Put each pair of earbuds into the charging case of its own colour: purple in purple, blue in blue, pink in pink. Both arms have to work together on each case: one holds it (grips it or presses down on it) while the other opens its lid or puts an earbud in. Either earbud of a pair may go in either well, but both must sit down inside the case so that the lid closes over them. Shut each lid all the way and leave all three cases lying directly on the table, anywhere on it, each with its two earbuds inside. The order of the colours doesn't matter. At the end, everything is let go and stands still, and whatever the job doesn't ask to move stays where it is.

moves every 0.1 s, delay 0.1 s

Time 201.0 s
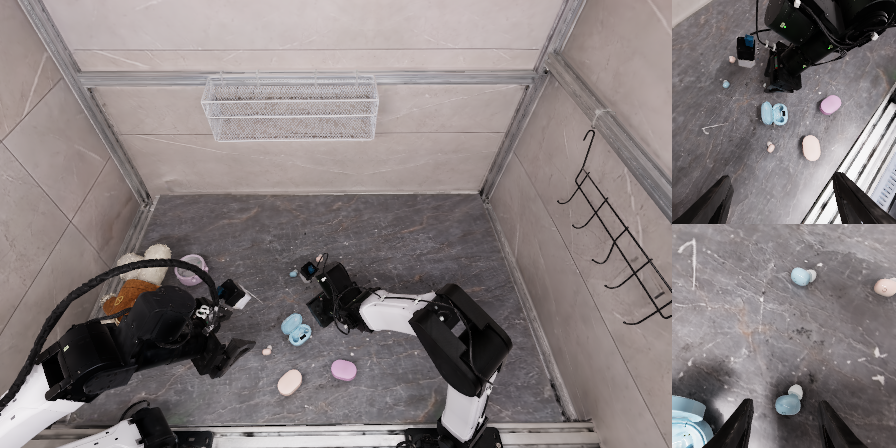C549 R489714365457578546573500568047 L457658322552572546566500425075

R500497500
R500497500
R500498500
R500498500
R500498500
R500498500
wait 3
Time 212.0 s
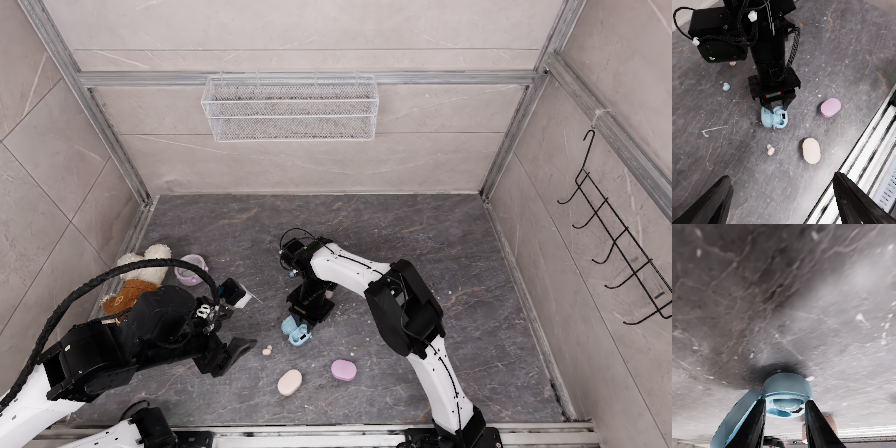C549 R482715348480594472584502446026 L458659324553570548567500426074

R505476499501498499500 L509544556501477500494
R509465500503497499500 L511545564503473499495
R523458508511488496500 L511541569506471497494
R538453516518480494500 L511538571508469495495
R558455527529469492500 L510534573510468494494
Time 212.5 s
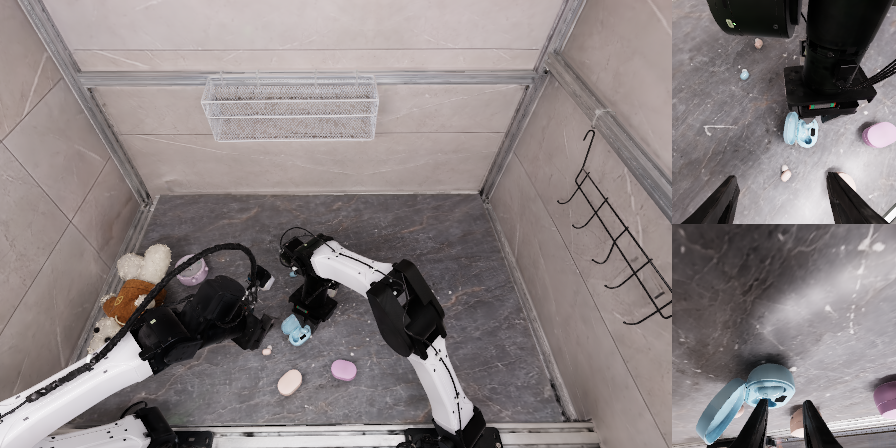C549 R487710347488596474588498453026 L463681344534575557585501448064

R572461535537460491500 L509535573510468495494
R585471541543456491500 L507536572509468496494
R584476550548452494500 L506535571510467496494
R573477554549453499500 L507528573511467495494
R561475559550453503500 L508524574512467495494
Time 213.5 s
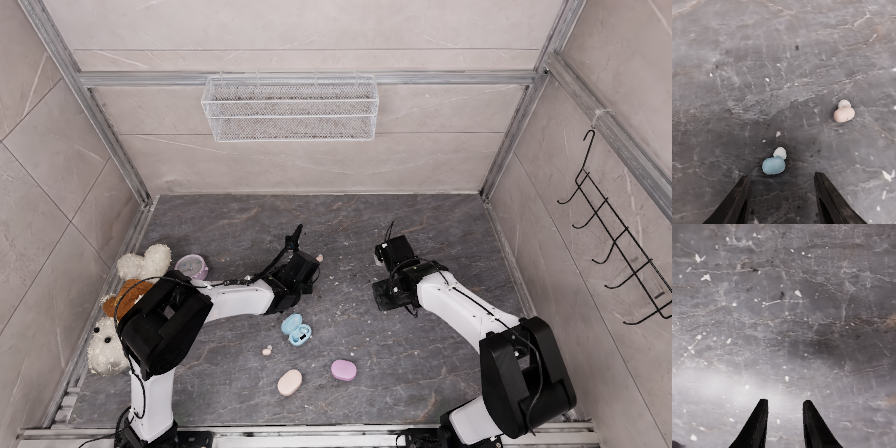C549 R533702364488592537595500530026 L472712388496568573600501505047

R493481516511495504500 L489500506503492502500
R494482514510497504500 L489501504502494502500
R495482513509498504500 L489502503502495503500
R497484511508499503500 L489503502501495504500
R498488508506500503500 L489503502501495504500
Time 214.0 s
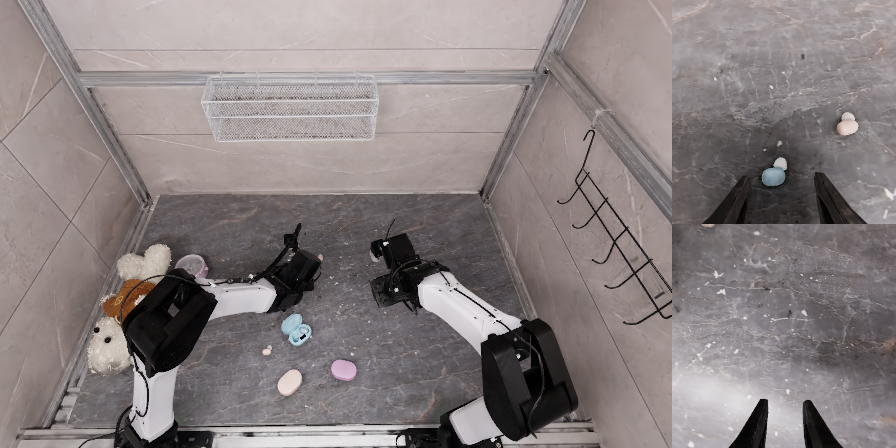C549 R531699367483589543593500536026 L472711390494566575600499509047

R500494505503500502500 L490504501500496503500
R500498503 L493503501500498503500
L496502500
L498502499
L499502498
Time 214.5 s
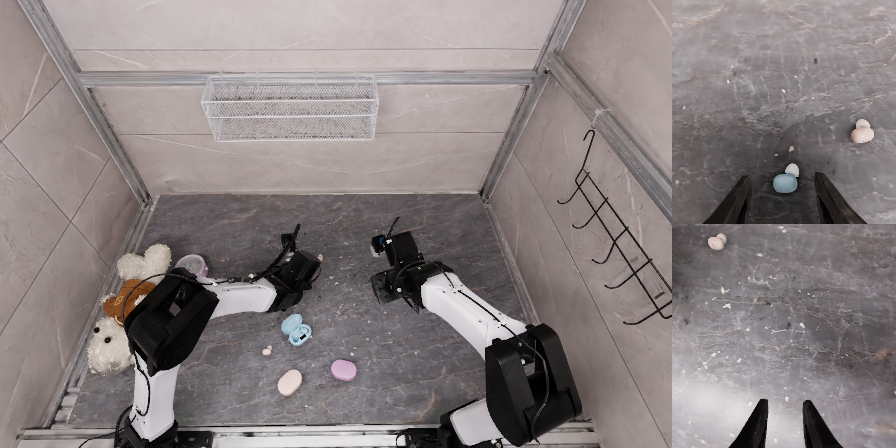C549 R531697368482587546593500537026 L469712390489565575599501513047

L500501498
L500502498
L500502498
L500501498
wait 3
L501503500
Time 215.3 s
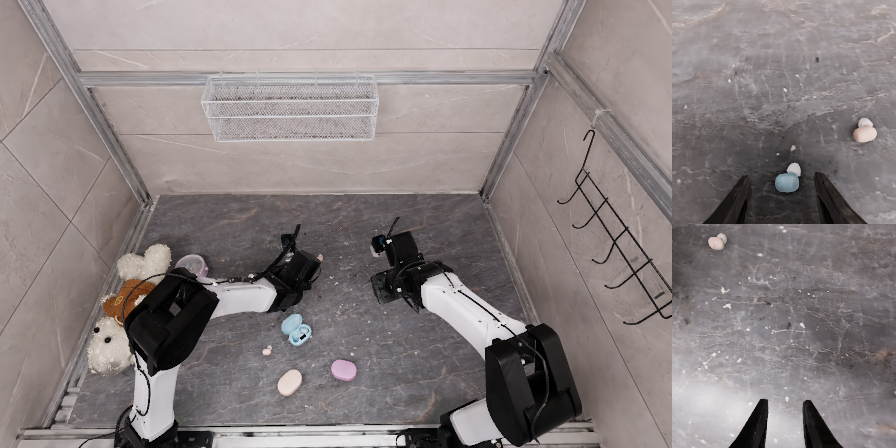C549 R531697368482587546593500537026 L469712390489565575599502513047

L501505501500499500500
L502509502
L502513503500498499500
L503512505
L504508506502498498500
L505502507503498497495
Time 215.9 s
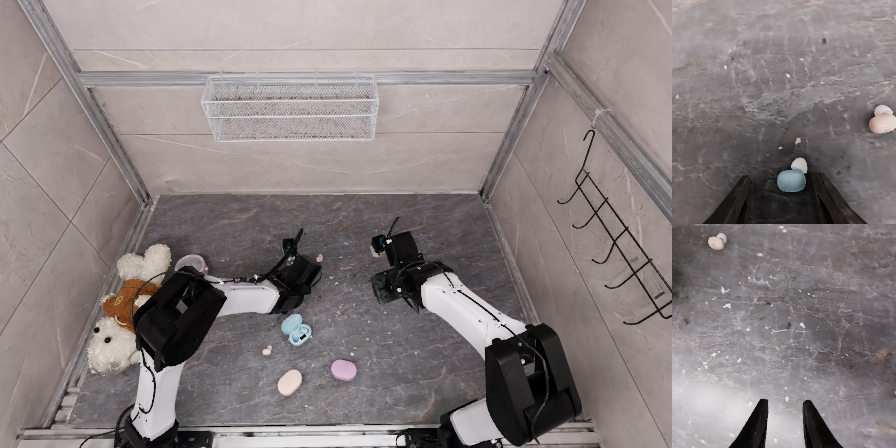C549 R531697368482587546593500537026 L469718389487568572599505513047

L505498508504498496495
L505497507504498496494
L504496506504498496494
L503496506503498497494
L503496505503498497495
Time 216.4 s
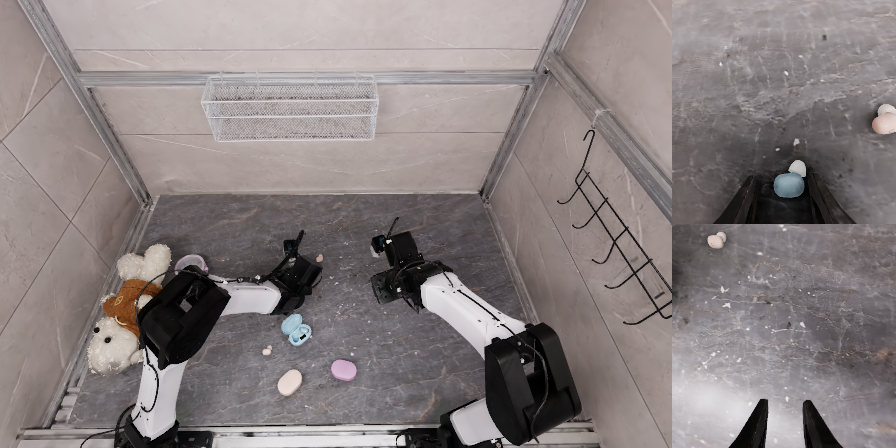C549 R531697368482587546593500537026 L469719390487567573599505513036

L503496505503498497500
L503496505503498497500
L503497504502499498500
L502497503
L501499501
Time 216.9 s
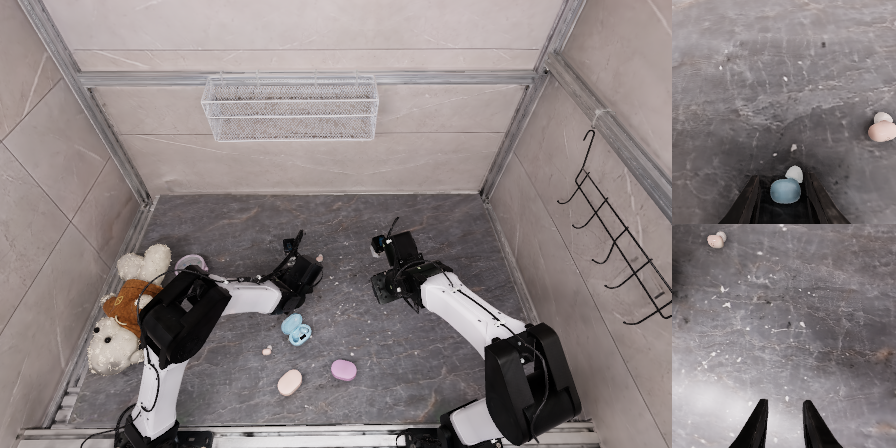C549 R531697368482587545593500537026 L470718391487566574599502515034

hold
hold
hold
L500501499500500500495
L499501499500500500495
L500501499500500500494
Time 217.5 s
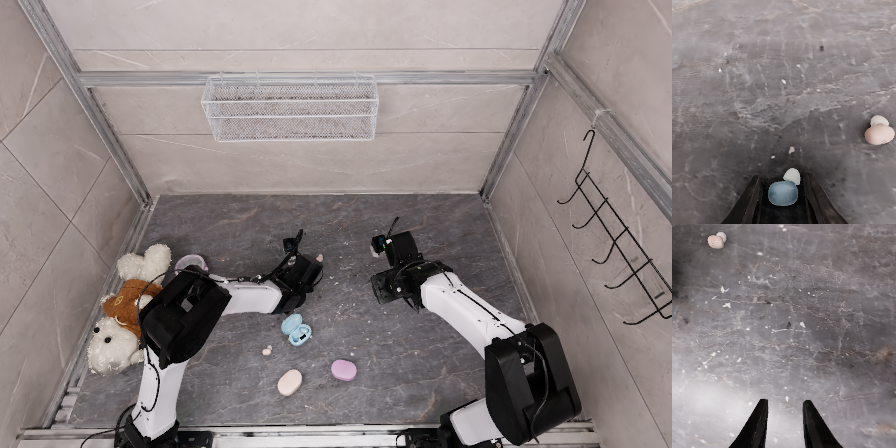C549 R531697368482587546593500537026 L470718392488565575599502515030

L499501499499500500494
L499501499499500501494
L499501499499500501494
L499501499499500500494
L499501499499500500494
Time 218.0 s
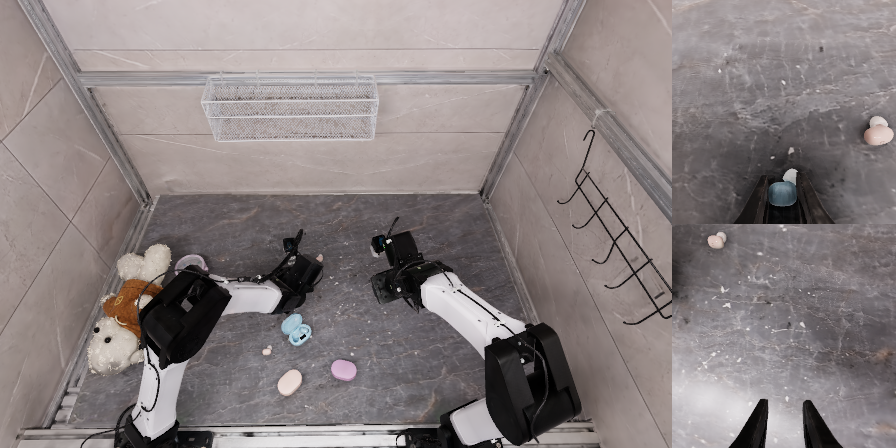C549 R531697368482587546593500537026 L470718392488565575599501515020

L499501499499500501494
L499501499499500501495
L499501499499500501495
L499498499499500500507
L499496499
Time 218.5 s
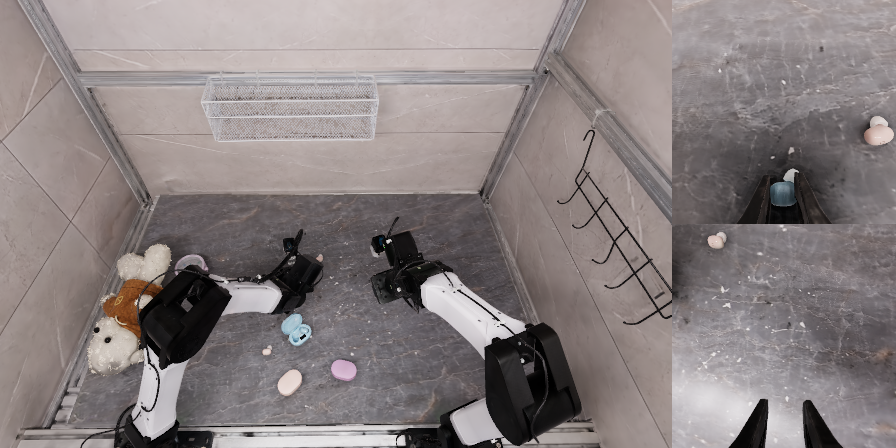C549 R531697368482587546593500537026 L470718392488565575599501515018

L500487498499501500500
L500478497498502500500
L502461488493508500500
L504445481488514499500
L510433470479524498500
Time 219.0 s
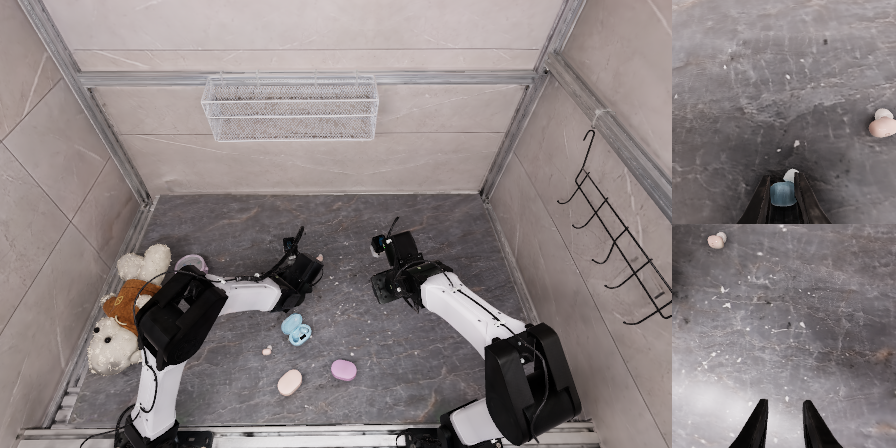C549 R531697368482587546593500537026 L469716389487569571599505513018

L513432460472532499500
L512455444463539505500
L509480429457545511500
L507501419453548518500
L504508414451549523500
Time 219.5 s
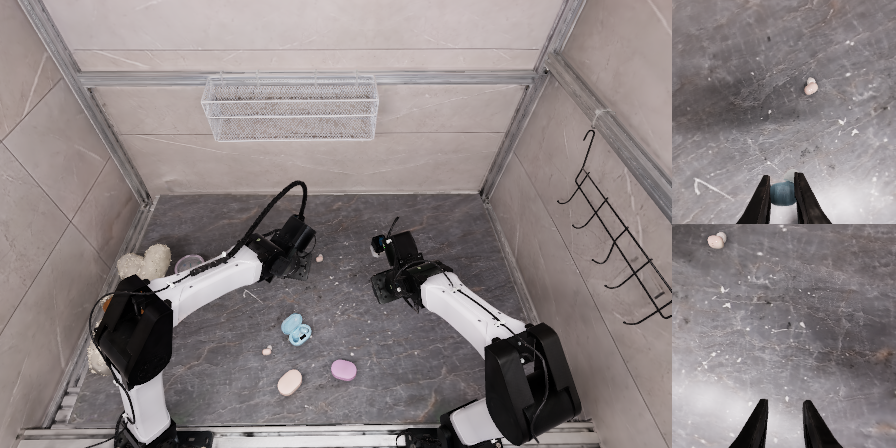C549 R531697368482587546593500537026 L474692379507588548597506476018

L504514414454549528500
L501518411456548532500
L496523415461544533500
L491525425467539533500
L486528443475530527500
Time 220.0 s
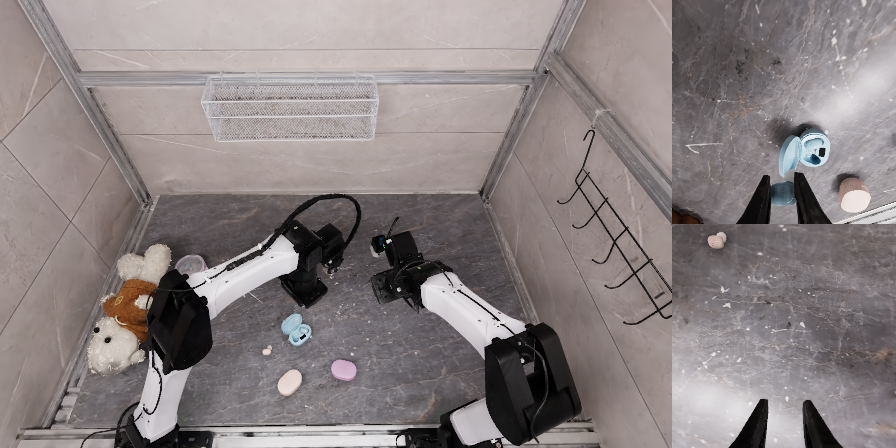C549 R531697368482587546593500537026 L481697355488599504565511425018

L484528459482522522500
L484519476488514515500
L483514485491508510500
L484508489493504508500
L486505489494502506500
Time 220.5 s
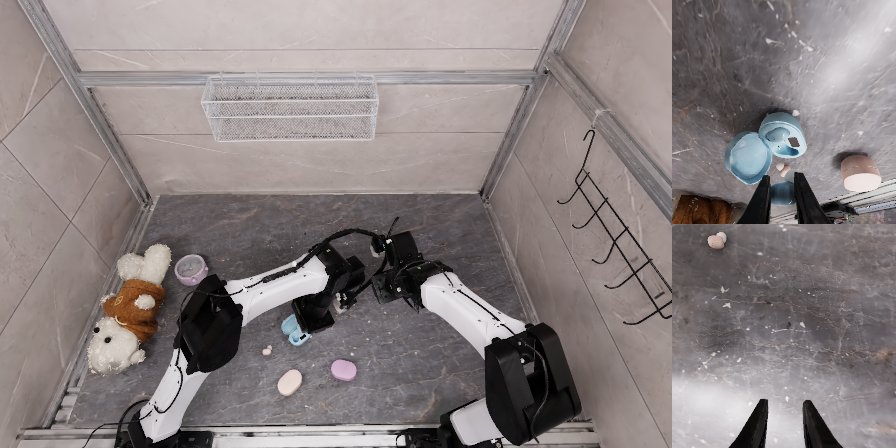C549 R531697368482587546593500537026 L480706344469595494544509411018

L488503490495502505500
L489503490494501505500
L490502490494501505500
L490502491495501504500
L491502491495501504500
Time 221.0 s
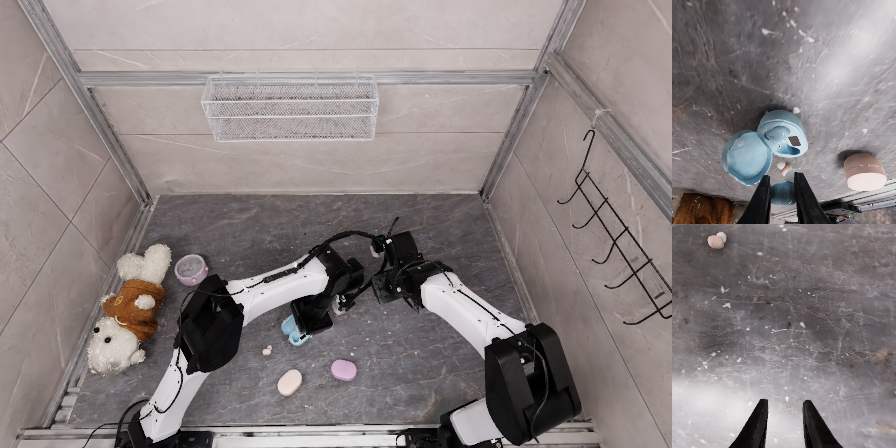C549 R531697368482587546593500537026 L479707344467594494543509410018

L493501492496500503500
L496500495497500502500
L498500497
L499500498
hold
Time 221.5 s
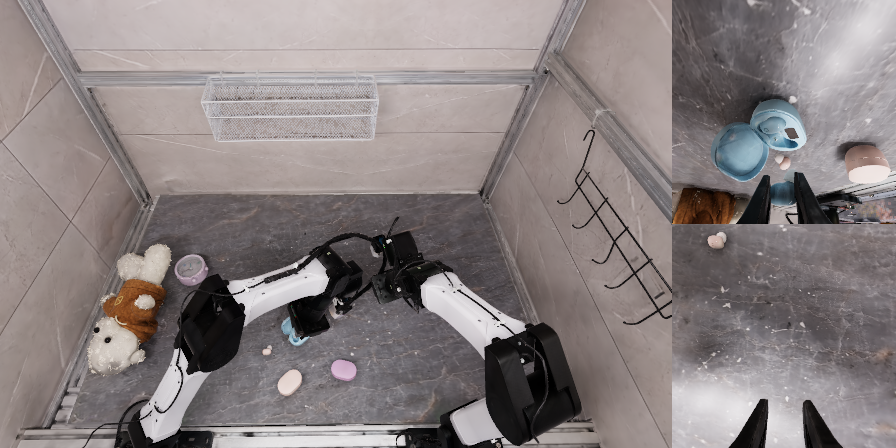C549 R531697368482587546593500537026 L477707342464593491542507409018

hold
hold
hold
hold
hold
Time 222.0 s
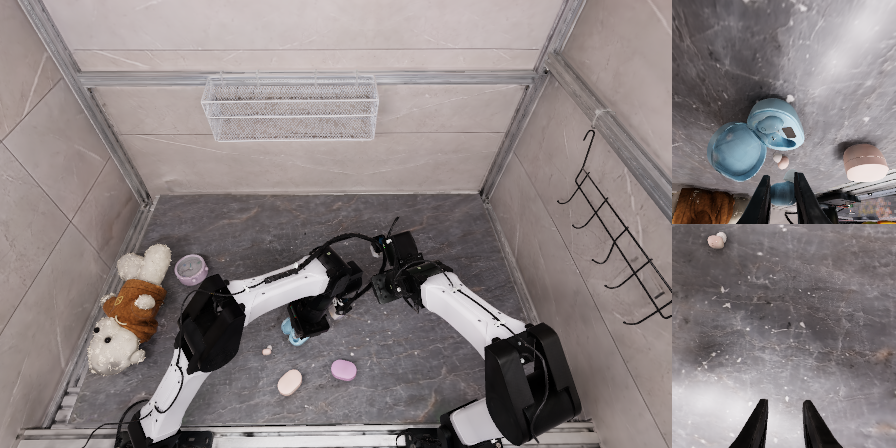C549 R531697368482587546593500537026 L477707342464593490542506409018

L500503501500499497500
L499505501501499495500
L499510502501498492500
L501510504503497488500
L506506507505497486500
L510502509506498486500
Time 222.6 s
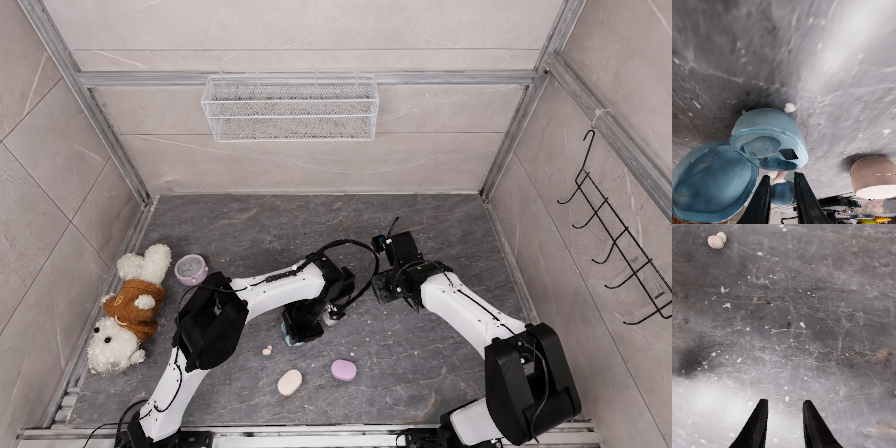C549 R531697368482587546593500537026 L473715340466593484545502411018

L513498510507500488500
L513497508506500490500
L513496508506500491500
L513496508506500492500
L512496508506500492500
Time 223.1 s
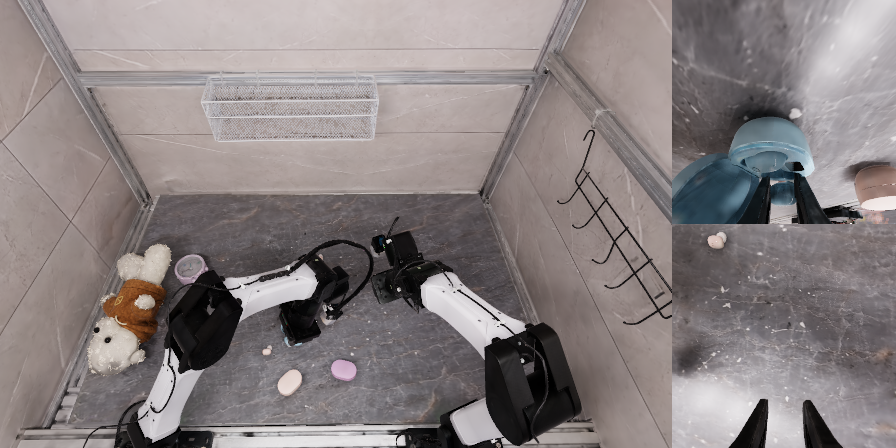C549 R531697368482587546593500537026 L473715340469594485546501411018

L512496508506500492500
L513496508506500492500
L512496509505500493500
L512496508505500493500
L508497506504501495500
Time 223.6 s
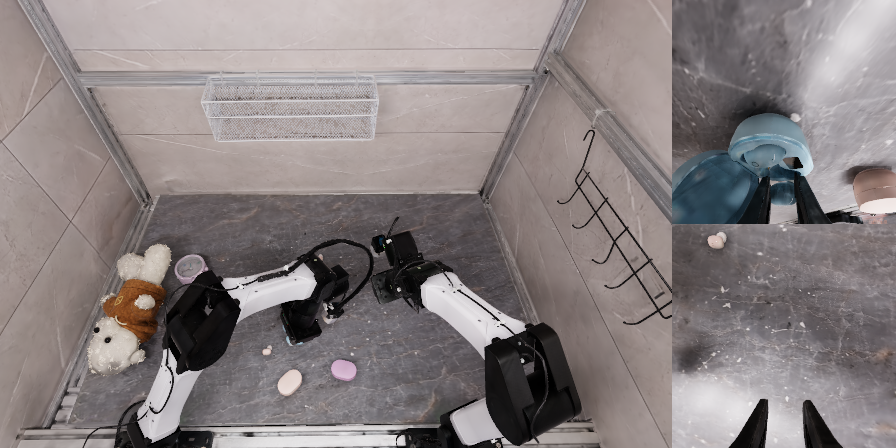C549 R531697368482587546593500537026 L474715341473595487546501411018

L505497503502501497500
L501497500
L498497498
L497497498
L497497498
L497497498
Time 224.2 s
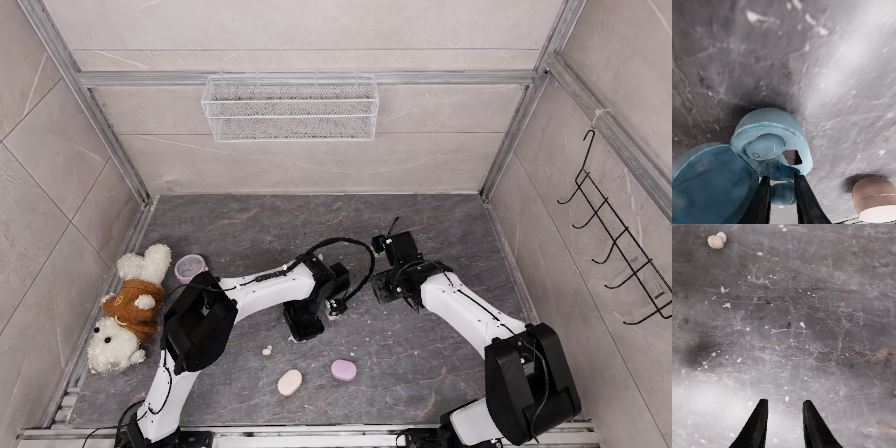C549 R531697368482587546593500537026 L477715343477597490546502411018

L497497498
L498497498
L499498499
hold
hold
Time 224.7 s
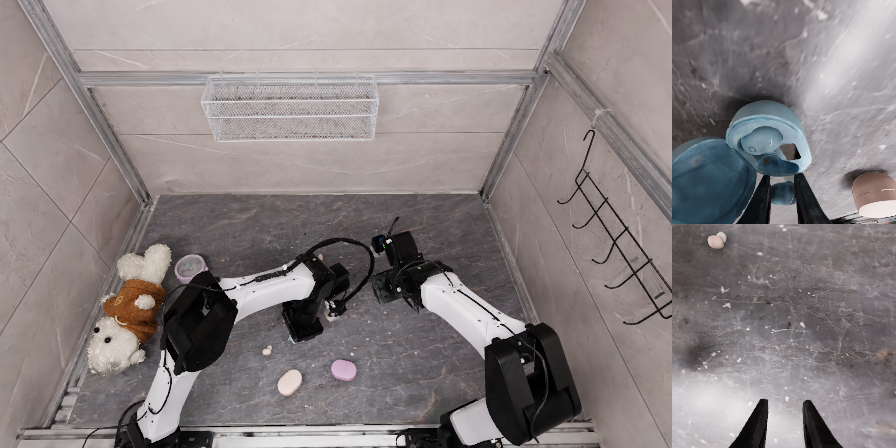C549 R531697368482587546593500537026 L476715342476596489546501411018

L501499501
L501499501
L501497501
L501495501
L501491500
L500487500
L501485500500499500500
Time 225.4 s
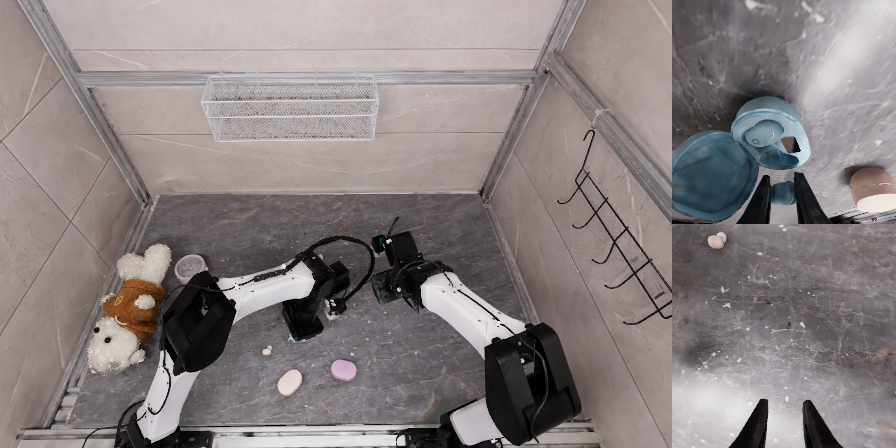C549 R531697368482587546593500537026 L476712342476597490546502411018

L502486501
L506491503500497501500
L509496505499496501500
L509503505499496502500
L507512504497496504500
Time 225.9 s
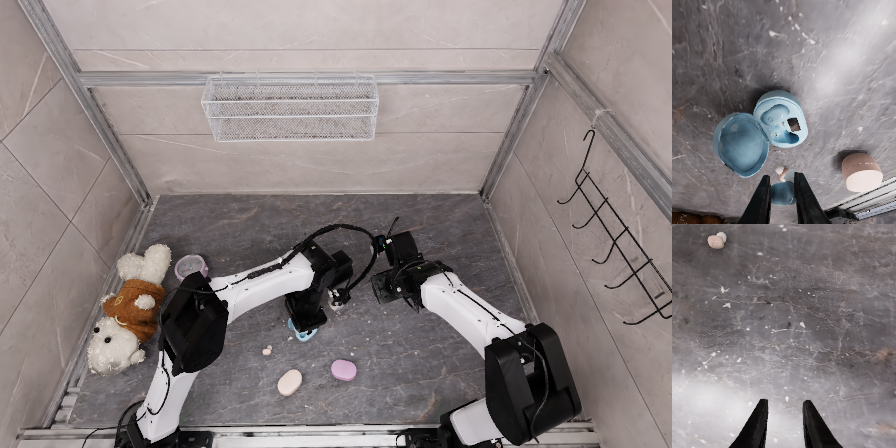C549 R531697368482587546593500537026 L479705345480598493547503412018

L502521499496497506500
L499522498496497506500
L498519497496497505500
L498516498497498504500
L498517498497498504500
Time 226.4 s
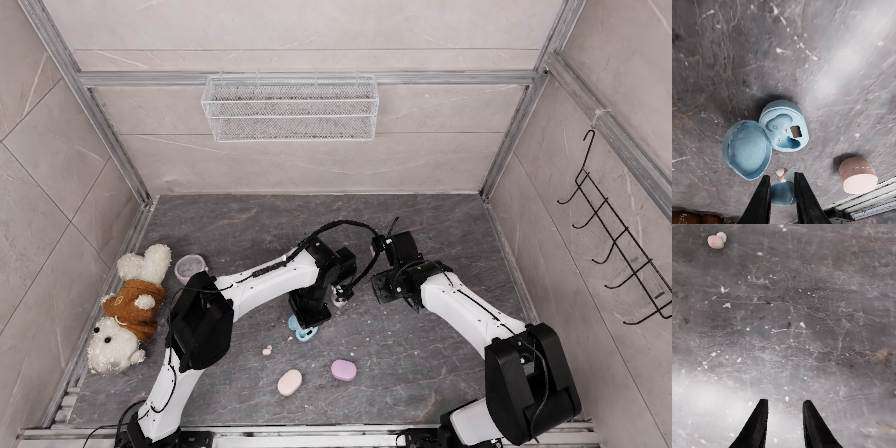C549 R531697368482587546593500537026 L481705346479597492548503412018

L499517498497498503500
L498517498497498503500
L499515498497498503500
L499510499
L500505500
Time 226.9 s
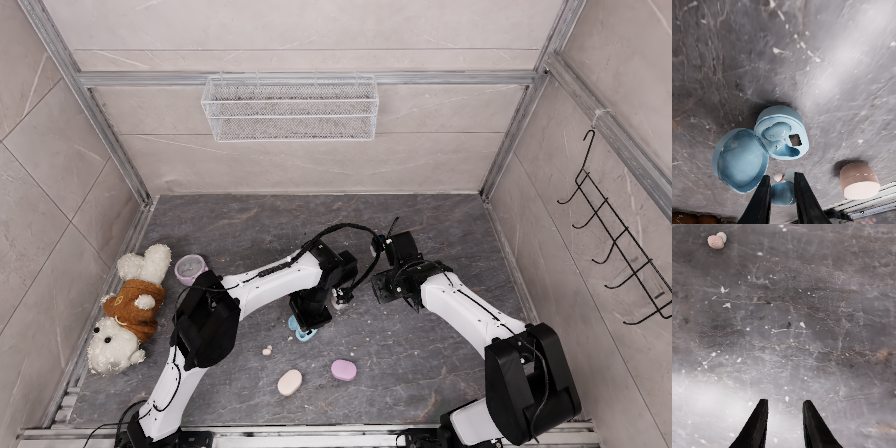C549 R531697368482587546593500537026 L480709346476596488549502413018

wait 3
L501500501501501500500
L501501501500502500500
L502503501500504501500
L502505502499505501500
L502507502499506501500
L501507502499506501500
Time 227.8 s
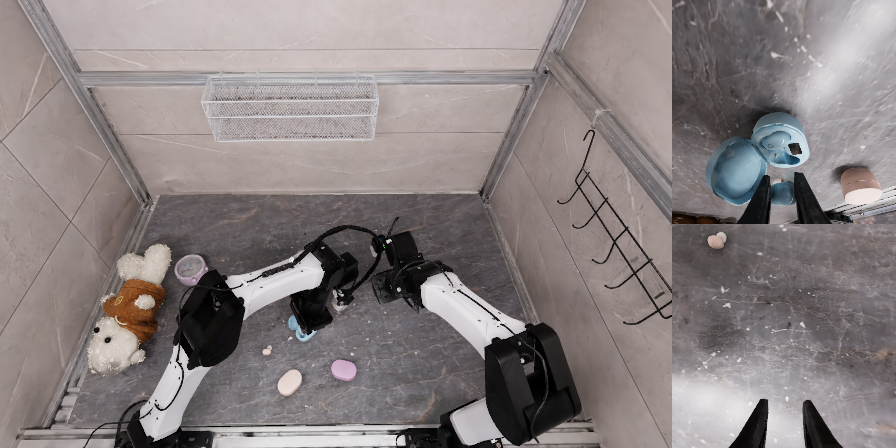C549 R531697368482587546593500537026 L481711346476596488549501413018

L501506501500505501500
L500506501500504501500
L500507501500503501500
L499508500500503501500
L499507500500503501500
